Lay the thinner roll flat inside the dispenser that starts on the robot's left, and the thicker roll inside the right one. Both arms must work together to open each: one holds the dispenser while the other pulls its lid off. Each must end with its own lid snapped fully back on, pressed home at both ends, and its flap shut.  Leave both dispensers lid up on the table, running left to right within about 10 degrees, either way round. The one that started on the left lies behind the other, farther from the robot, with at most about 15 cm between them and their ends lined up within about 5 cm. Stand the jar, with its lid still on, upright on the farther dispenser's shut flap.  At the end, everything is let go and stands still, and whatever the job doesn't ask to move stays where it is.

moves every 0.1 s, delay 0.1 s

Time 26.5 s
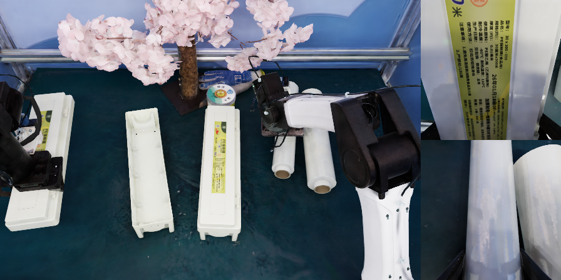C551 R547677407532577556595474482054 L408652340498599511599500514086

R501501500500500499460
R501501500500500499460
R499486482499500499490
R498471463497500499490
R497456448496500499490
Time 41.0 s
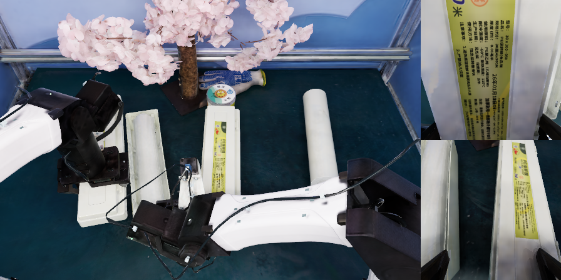C551 R490659336502564577600492505096 L443655344500600509598498517086

R522479482510508510500 L530501510503497502490
R528482477511508509500 L536501512503499502490
R523482481509507509500 L531501511503499502490
R522484479510505510500 L523509508503498502490
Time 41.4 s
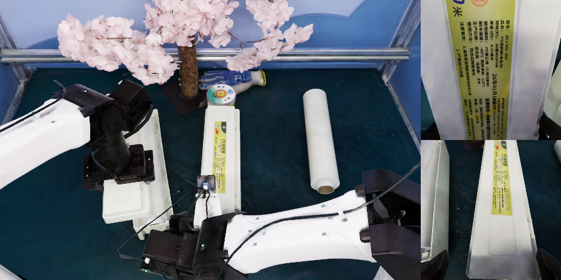C551 R498660329504560580600493500096 L455656346501599510599498515086

R521484476511504511500 L516515506504497502490
R518483476511502511500 L513517506503497503490
R510494479510502509500 L509521505503497503490
R504503486510503507500 L503523503502497504490
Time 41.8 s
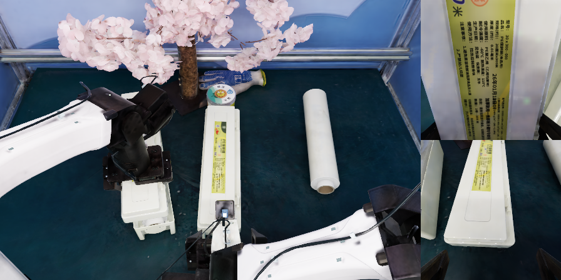C551 R504662320503556583600495500096 L461659347501599512599497516086

R501505491509503506500 L498520501502497504490
R496508498508502505500 L496514501502498504490
R492504504507502506500 L495509501502498503490
R487502507507502507500 L494507501502499504490
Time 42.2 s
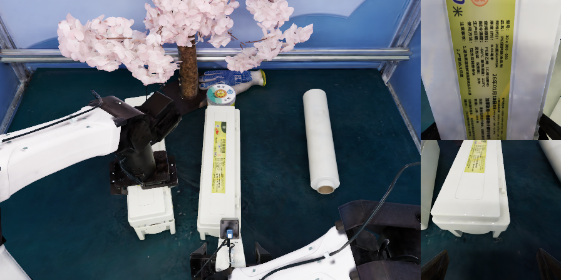C551 R505669317505553585600494498096 L462662348501599513598497517086

R487497506506501507500 L494507500501499504490
R486495506506501507500 L493506499501499504490
R485493506506501507500 L494506499501499504490
R485494506506501507500 L494505498500499504490
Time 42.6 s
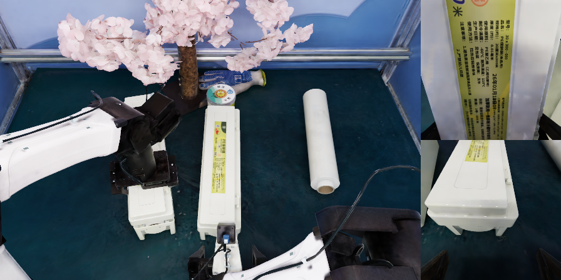C551 R504673318505552585600493498096 L461663348500599514598498517086

R484493507505501507500 L496503499
R483491507505501508500 L498502500
R482490508505501508500 L499502500
R483491507505501507500
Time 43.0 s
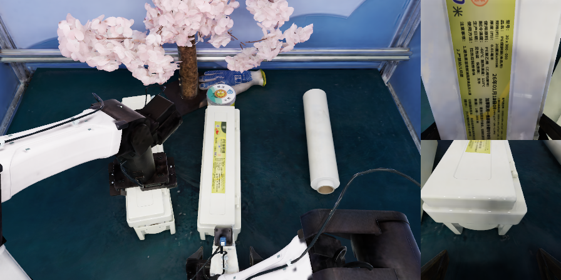C551 R503675318506551586600494497096 L460664348497599514598500518086

R485489506505500507500
R487486505505500507500
R488484505505500506500
R489484505505500506500
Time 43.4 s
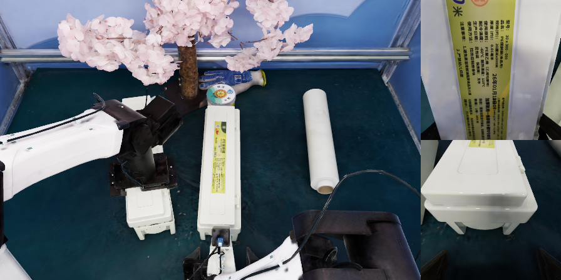C551 R502677318506551586600495497096 L460664348497599514598501518086

R490484505505500506500
R490484505505500506500
R490486504504500505500
R492488503503500504500
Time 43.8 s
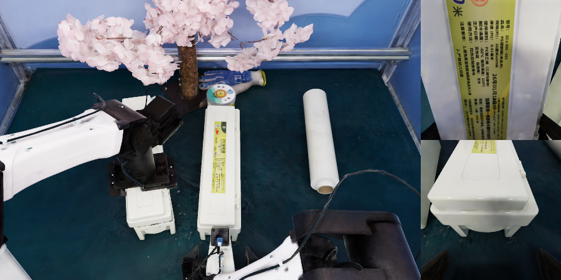C551 R500675319504549587600497497096 L460664348497599514598501518086

R495491502502500503500
R499495501
R500497500
hold
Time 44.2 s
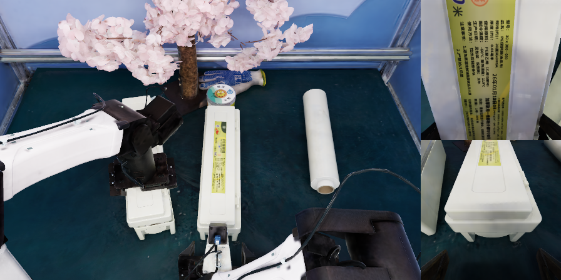C551 R499673320503547588600499497096 L460664348497599514598501518086

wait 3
L503498499
L505496497500499499490
L506495497
L505495499
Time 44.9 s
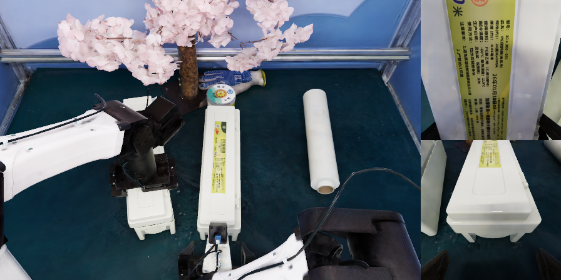C551 R499672320503547588600500497096 L461664347497599514598500518086

L502495500
L501496501
L501496501
L501496501
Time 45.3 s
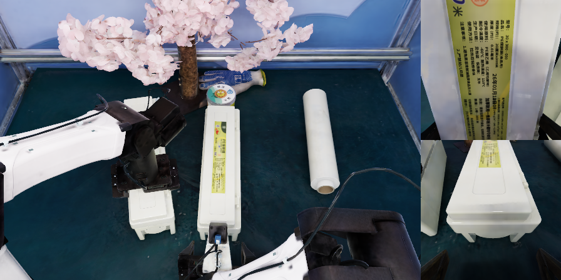C551 R499672320503547588600500497096 L461664347497599514598500518086

L501496501
L501497500
hold
hold
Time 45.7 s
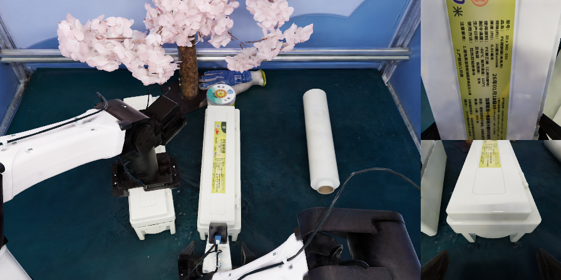C551 R499672320503547588600500497096 L462663347497599514598500519086

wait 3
L501502501
L502504501500500498490
L502507501
L501509501
L500512499
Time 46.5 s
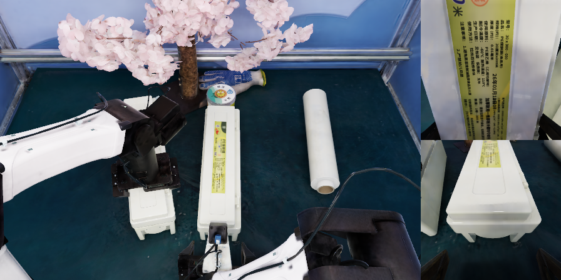C551 R499672320503547588600500497096 L462663347499599514598499519086

L498515498
L496518495496500501490
L495520494495500502490
L493524490492500503490
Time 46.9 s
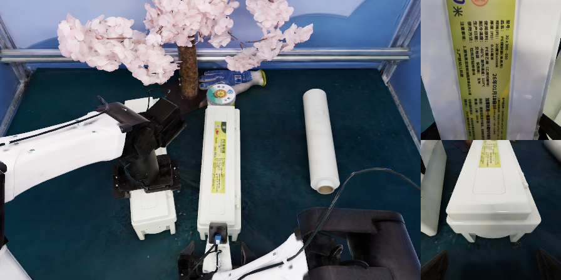C551 R499672320503547588600500497096 L462665347499599513598499519086

L491527485491500505490
L492522487492500504490
L493518488493501503490
L496509495497501501490
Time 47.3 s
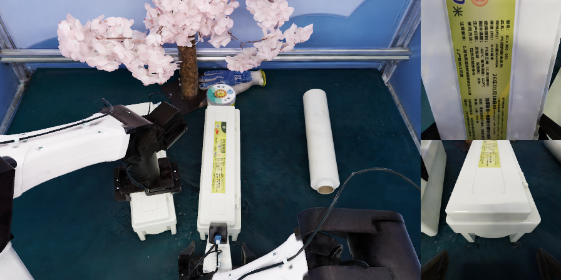C551 R499673320503547588600499497096 L462668347498599512598500520086

L500501501501501499490
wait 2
L500502500500501499514
L500501499500501499512
L499502499500501499511
L499502498
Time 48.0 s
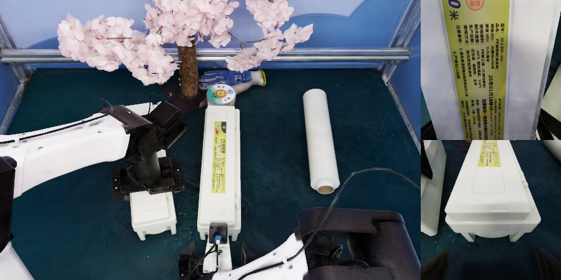C551 R499673320503547588600499497096 L463667347499599513598499519096

L497502497
L497501497
L496500513503500501500
L494500529506501502500
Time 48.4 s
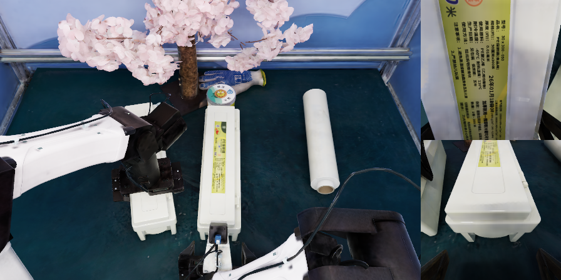C551 R499673320503547588600499497096 L462668347499599513598498519096

L494500531507501502500
L495501537508500503500
L496502537508500504500
L495503537507500504500
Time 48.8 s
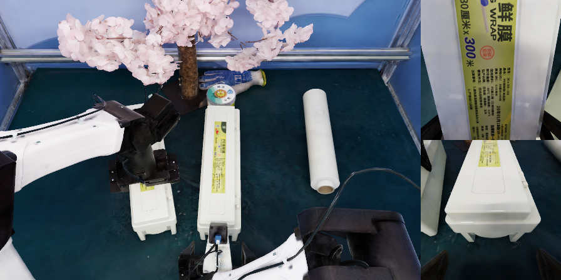C551 R499673320503547588600499497096 L460668355499598518598497519096

L496502528506500503500
L496502524505500503500
L497502522504500503500
L498503523504500504500
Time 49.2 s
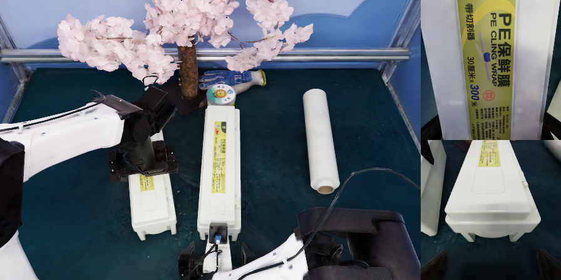C551 R499673320503547588600499497096 L458668361499598522598497519096

L497503521504499504500
L497503519504499503500
L497503518504499503500
L497503519504499503500
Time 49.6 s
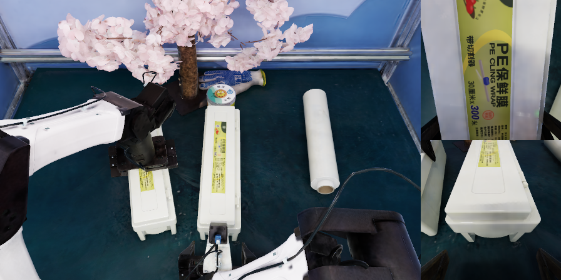C551 R499673320503547588600499497096 L458668364498597524598498519096

L498503519503499503500
L499503516503500503500
L499502513502500503500
L499503510502500503500
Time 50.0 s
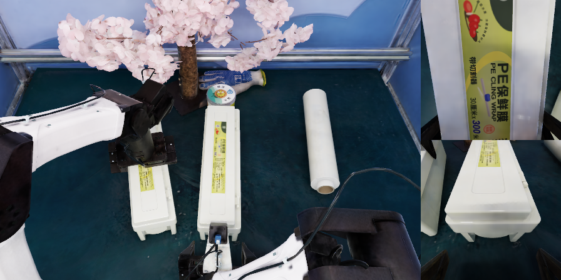C551 R499673320503547588600499497096 L457668367498597526598498519096

L499503509502499503500
L499503509501499503500
L499503508501499503500
L500503507
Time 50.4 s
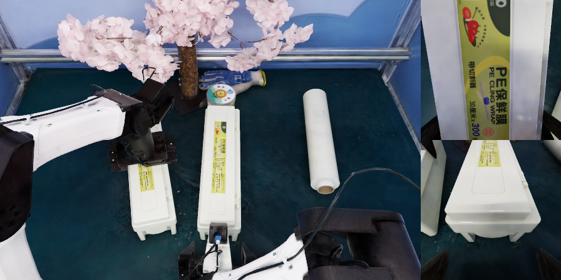C551 R499673320503547588600499497096 L457668368496596526598499519096

L499502503
L499500502
hold
hold
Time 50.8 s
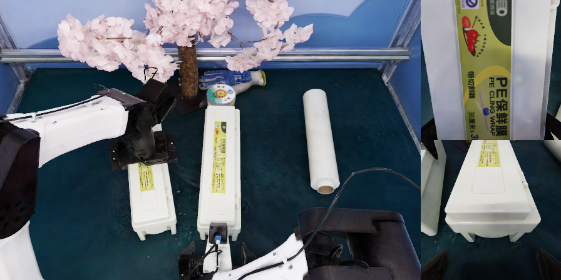C551 R499673320503547588600499497096 L457669369495596527598500519097

hold
hold
hold
L501501500500500499460
L501501500500500499460
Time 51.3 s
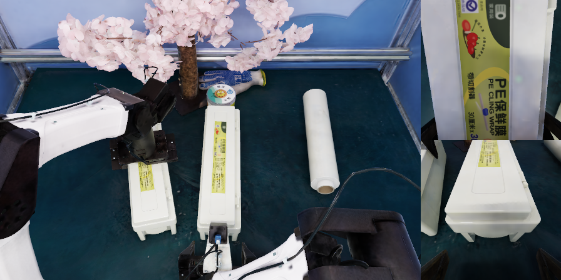C551 R499673320503547588600499497096 L457668370495596527598500519087

L500501499500500500460
L500501499500500500460
L500500499500500500460
L497513490495500501490
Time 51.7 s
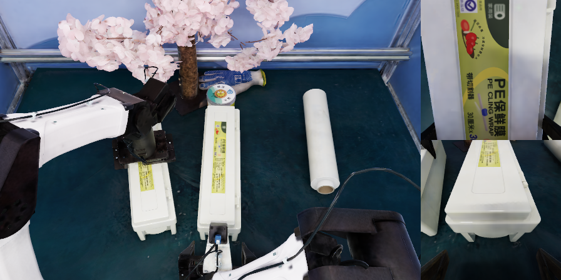C551 R499673320503547588600499497096 L457669370495596527598500519086

L494525481490500503490
L493529478488500503490
L491534472485501504490
L489540465481501505490
L486547457477501506490
L483553449473500508490
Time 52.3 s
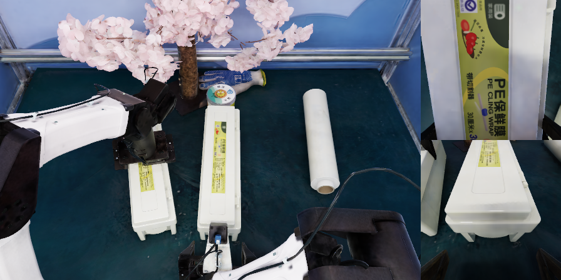C551 R499673320503547588600499497096 L457670369495596526598500519086

L483550450474500508490
L483548451475500508490
L483548451475501508490
L488535465482501506490
L492522478489500504490
L495509489495500502490
L499496499501500500490
L499491499
L499486498
L499481499501500500490
L501476502
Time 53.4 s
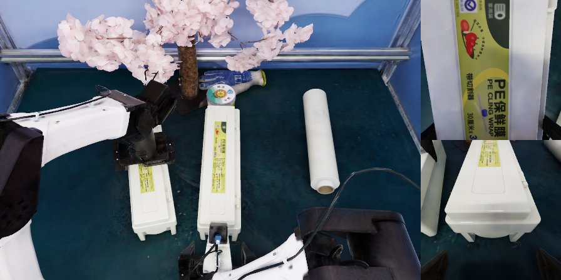C551 R499673320503547588600499497096 L457670369494596526598501519086

L501477503
L502479504503500499490
L503481506505500498490
L504481507506500497490
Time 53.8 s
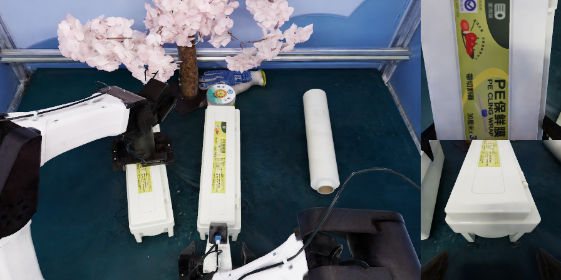C551 R499673320503547588600499497096 L456669368493597523598503519086

L504482507506500497490
L504482507506500498490
L504482507505500498490
L503483507505500498490
L502485506505500498490
L501489503504500498490
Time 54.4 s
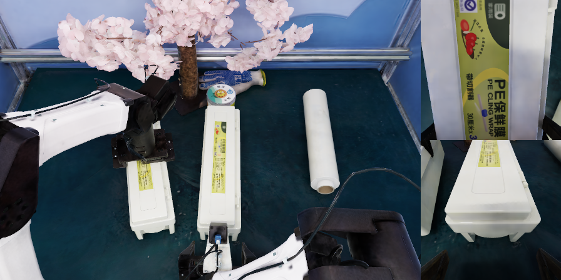C551 R499673320503547588600499497096 L457666369494597525598501519086

L501494502
hold
L500503501
L500503501
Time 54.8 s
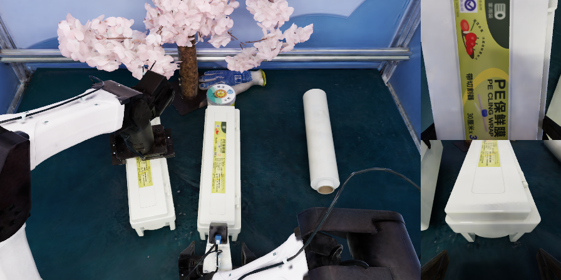C551 R499673320503547588600499497096 L457664369495596527598499519086

L494502497499492500490
L487501493499483500490
L481501490499476500490
L475500486498471501490
L472500484498469501490
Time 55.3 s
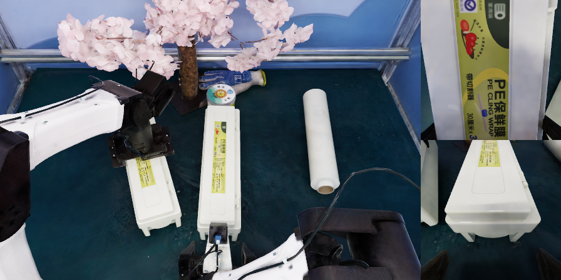C551 R499673320503547588600499497096 L455663369493596527594497535086

L469502481497468502490
L469505479497468502490
L469506478496468502490
L470506478496469502490
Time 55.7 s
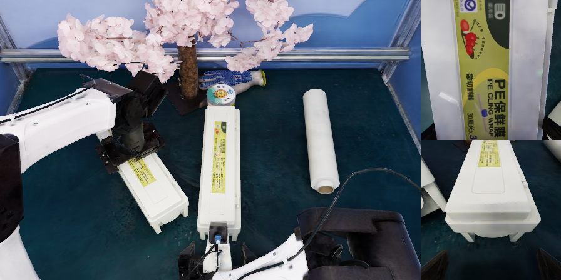C551 R499673320503547588600499497096 L449662366487596524580496560086

L471505479496469503490
L473505478496470503490
L474506477495470503490
L476506476495470503490
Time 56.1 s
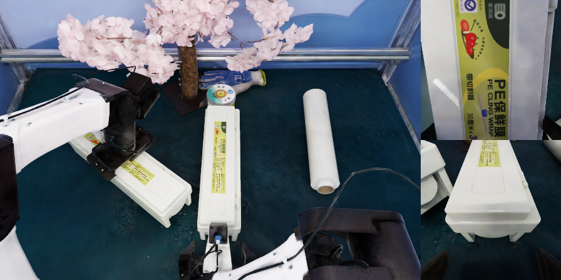C551 R499673320503547588600499497096 L444662364483596520560494580086

L477506475494470504490
L478505475494471504490
L479505475494471504490
L480507477495471504490
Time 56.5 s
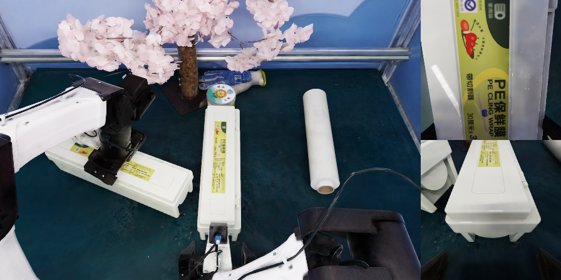C551 R499673320503547588600499497096 L441662361480597515536493593086

L481508477495471504490
L483512478494473504490
L483515478494475504490
L483519479492481504490
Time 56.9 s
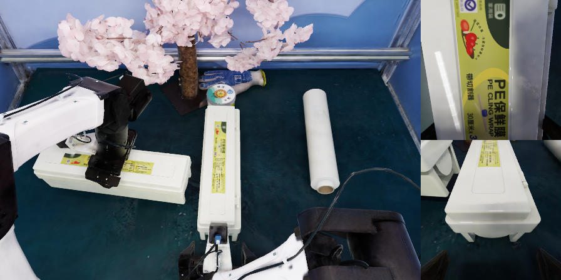C551 R499673320503547588600499497096 L440662360479597513512490599086

L485523478491486504490
L486523480490491505490
L489522481490494504490
L490522481490496505490
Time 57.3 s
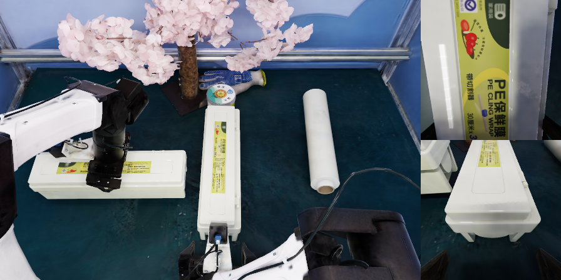C551 R499673320503547588600499497096 L438665359478597511502489599086

L489523480489497505490
L489525478488497505490
L489523478488498505490
L490520479488498505514
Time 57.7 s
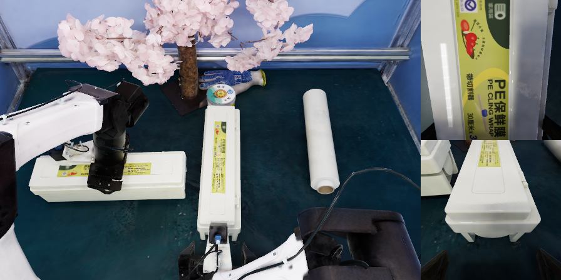C551 R499673320503547588600499497096 L438667358478597510500490599086

L490518480488498505512
L490517481489498505511
L491517480488498505500
L491517480488499505500
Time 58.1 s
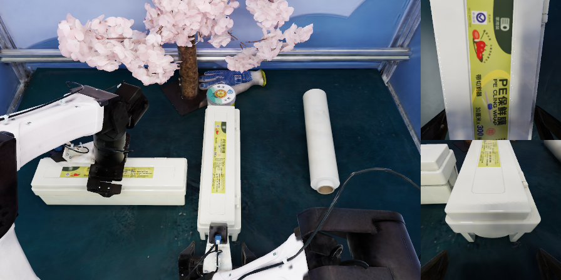C551 R499673320503547588600499497096 L437667358477597511500489599096

L491517480488499504500
L492514482490499503500
L494509485492499502500
L496506486493500502500
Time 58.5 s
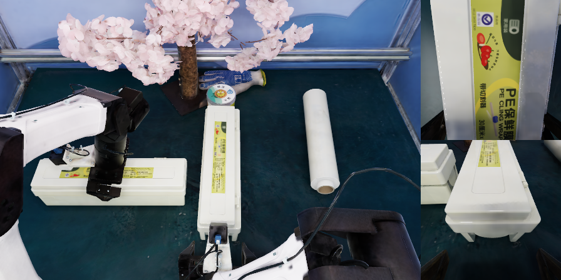C551 R499673320503547588600499497096 L436670357475597506499494600097

L498505488494500501500
L499503490496500501500
L500501493497500500500
L501500497
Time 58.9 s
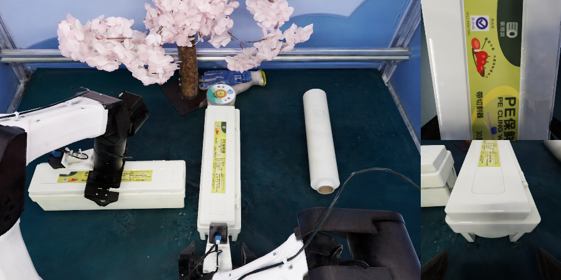C551 R499673320503547588600499497096 L435671354473596501499499600097

L502500499
L503500501
L503500501
L502500502
L502500502
L502500502
L502500502
L502500502
L502500502
L501500502
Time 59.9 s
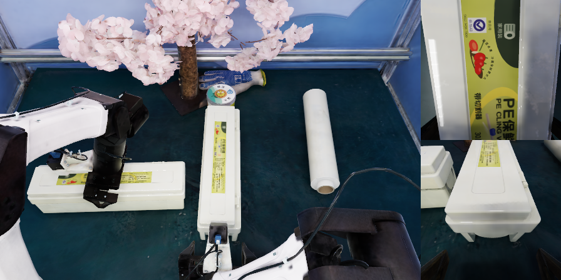C551 R499673320503547588600499497096 L435671353473596500498500600097

L501499502
L501499502
L501499502
L501499502
L500499502
L500499502
L501499502
L501500502
L499483496498501501500
L496467490495502502500
L499454496497506500500
L500449502500511499500
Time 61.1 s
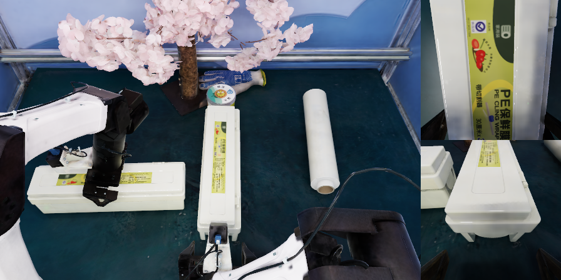C551 R499673320503547588600499497096 L435666353474596497499503600097

L502458502502518499500
L503469499502524499500
L503481496500527499500
L505486497500529499500
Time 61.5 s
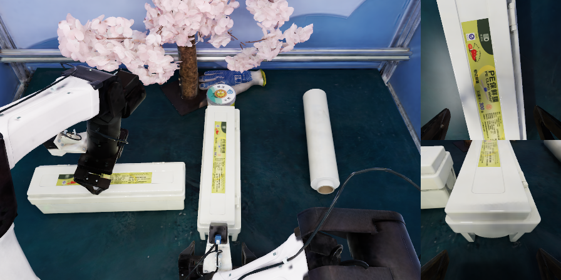C551 R499673320503547588600499497096 L437656353476597501517503599097

L506490498501530499500
L506491497501530499500
L510492498502530498500
L514492500503529498500
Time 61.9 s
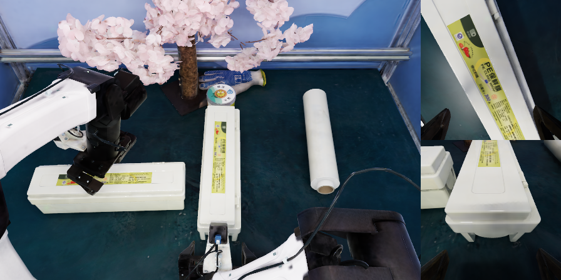C551 R499673320503547588600499497096 L439655351479598503543506590097

L523493500503528497500
L529493500503528497500
L537493500503527497500
L542493502504525497500
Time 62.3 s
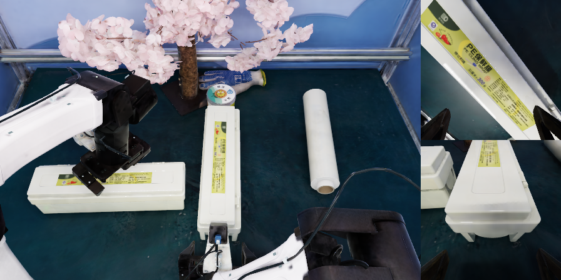C551 R499673320503547588600499497096 L447655348483598506566507574097

L539492505504521497500
L540494506504519497500
L541495505503519498500
L539496504503518498500
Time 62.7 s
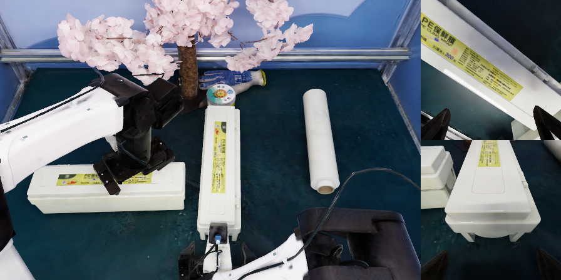C551 R499673320503547588600499497096 L459654347487599509581506559097

L542495504503519497500
L542495503503519497500
L539495503503518498500
L541495502502519498500
